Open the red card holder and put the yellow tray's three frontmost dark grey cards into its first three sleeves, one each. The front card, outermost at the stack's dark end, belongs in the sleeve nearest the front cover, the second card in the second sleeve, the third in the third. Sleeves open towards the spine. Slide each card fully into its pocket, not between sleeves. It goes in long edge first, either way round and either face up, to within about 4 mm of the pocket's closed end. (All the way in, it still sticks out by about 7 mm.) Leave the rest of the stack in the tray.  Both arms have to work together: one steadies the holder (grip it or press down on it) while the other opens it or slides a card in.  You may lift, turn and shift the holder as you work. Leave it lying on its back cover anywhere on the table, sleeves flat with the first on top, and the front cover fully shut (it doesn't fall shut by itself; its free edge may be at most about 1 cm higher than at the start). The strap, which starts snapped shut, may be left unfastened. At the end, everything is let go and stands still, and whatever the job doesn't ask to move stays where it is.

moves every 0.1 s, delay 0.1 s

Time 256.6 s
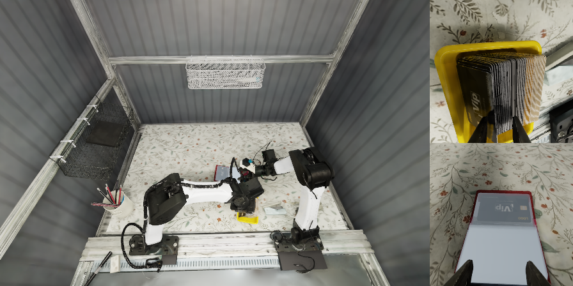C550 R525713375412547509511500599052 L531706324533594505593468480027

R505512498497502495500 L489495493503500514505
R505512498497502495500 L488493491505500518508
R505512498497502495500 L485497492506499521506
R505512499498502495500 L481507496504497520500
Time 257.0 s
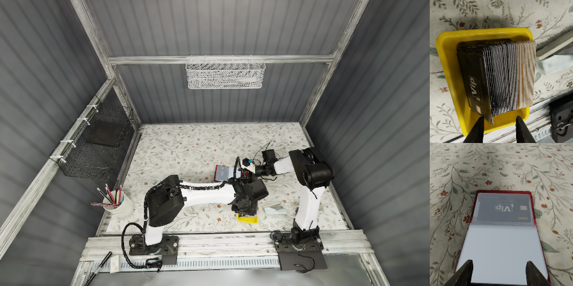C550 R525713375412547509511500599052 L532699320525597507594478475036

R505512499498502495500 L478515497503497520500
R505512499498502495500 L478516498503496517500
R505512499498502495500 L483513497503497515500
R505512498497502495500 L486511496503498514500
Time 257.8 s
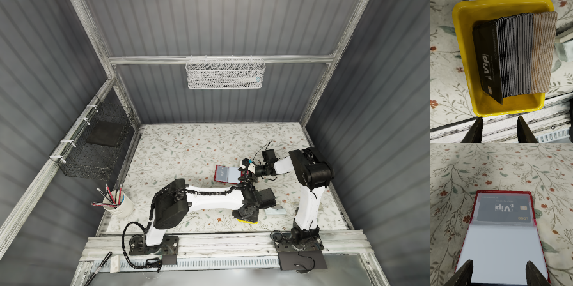C550 R525713375412547509511500599052 L527701315509599510597494476036

R505512499498502495500 L491510504502498508500
R505512499498502495500 L491509505502498508500
R505512498497502495500 L492509505502498507500
R505512498497502495500 L492509505502498507500
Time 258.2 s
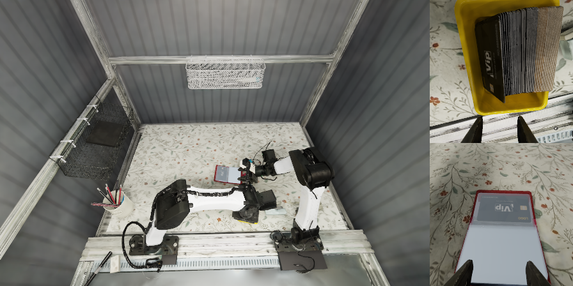C550 R525713375412547509511500599052 L527701315508599510597495476036

R505512498497502495500 L493509505502498507500
R505512499498502495500 L493509505502498507500
R505512499498502495500 L493509505502498507500
R505512499498502495500 L493510505502498507500
R505512499498502495500 L493510505502498507500
R505512498497502495500 L493509504502498506500
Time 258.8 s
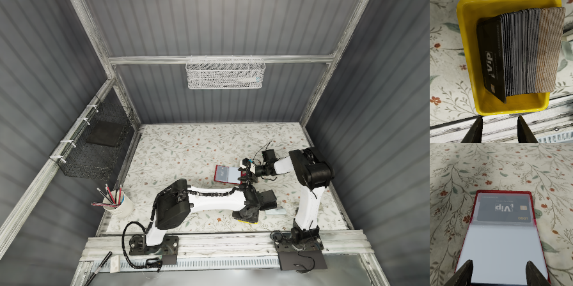C550 R525713375412547509511500599052 L527702315506599511597497477036

R505512498497502495500 L494506504502499505500
R505512498497502495500 L494505504501499504500
R505512499498502495500 L495505503501499504500
R505512499498502495500 L495505503501499504500
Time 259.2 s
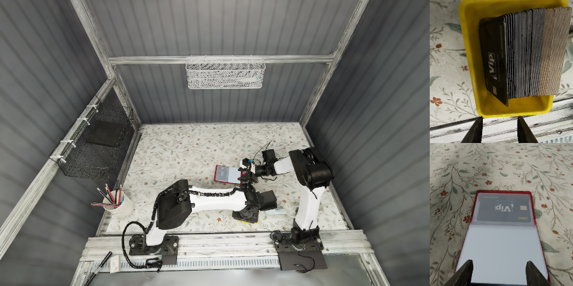C550 R525713375412547509511500599052 L526702316505599511597498477036

R505512499498502495500 L495505503501499504500
R505512499498502495500 L495505503501499504500
R505512498497502495500 L495505503501499504500
R505512498497502495500 L495505503501499504500
R505512498497502495500 L496504502501499503500
R505512499498502495500 L498502501
R505512499498502495500
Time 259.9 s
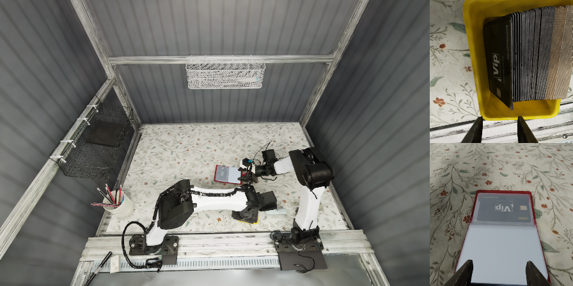C550 R525713375412547509511500599052 L526704316502599512597501477036

R505512499498502495500
R505512499498502495500
R505512499497502495500
R505512498497502495500 L498501506500499501511
R505512498497502495500 L498500511500499500511
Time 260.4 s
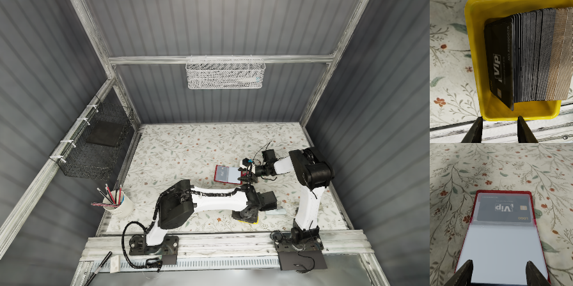C550 R525713375412547509511500599052 L526704316502599512597501478042

R505512499498502495500 L497500515500498500515
R505512499498502495500 L497500518500498500509
R505512499498502495500 L497499519500498500513
R505512499498502495500 L497500518500499500509
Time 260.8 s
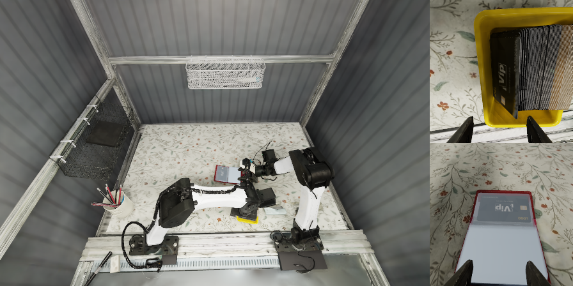C550 R525713375412547509511500599052 L525704320502599512598501481060

R505512499497502495500 L497500512500501500505
R505512498497502495500 L497500511500501500509
R505512499498502495500 L498500510500501500509
R505512499498502495500 L499500510500500500505
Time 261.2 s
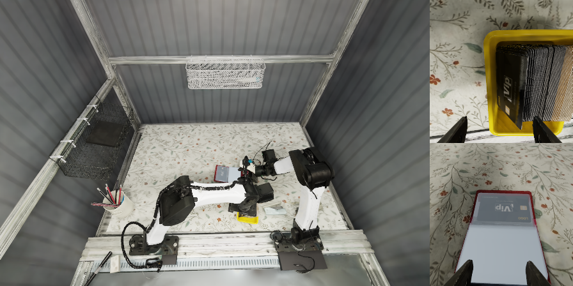C550 R525713375412547509511500599052 L524703324501599512598501482073

R505512499498502495500 L499501509
R505512499497502495500 L500502508
R505512498497502495500 L499503507
R505512499498502495500 L500504507
